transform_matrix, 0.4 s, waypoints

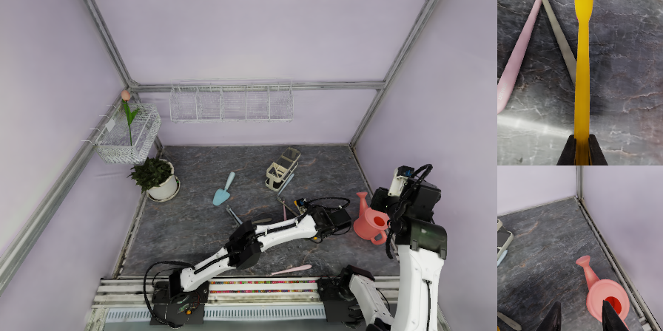R 230 -394 301, 75 -30 -58, -37 -93 0, 37. L 218 -199 67, 42 -8 -90, 31 -92 23, 12. Camera -114 54 884, 63 -1 -78, -1 -100 0
right matrix: 0.544 -0.367 0.755 0.230 -0.211 -0.930 -0.300 -0.394 0.812 0.004 -0.584 0.301; gripper: 0.037
left matrix: 0.853 0.311 0.419 0.218 0.378 -0.922 -0.085 -0.199 0.360 0.231 -0.904 0.067; gripper: 0.012

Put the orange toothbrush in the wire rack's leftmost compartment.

right matrix: 0.544 -0.367 0.754 0.229 -0.211 -0.930 -0.301 -0.394 0.812 0.004 -0.584 0.301; gripper: 0.036
left matrix: 0.858 0.268 0.439 0.229 0.380 -0.906 -0.189 -0.202 0.347 0.329 -0.878 0.094; gripper: 0.007
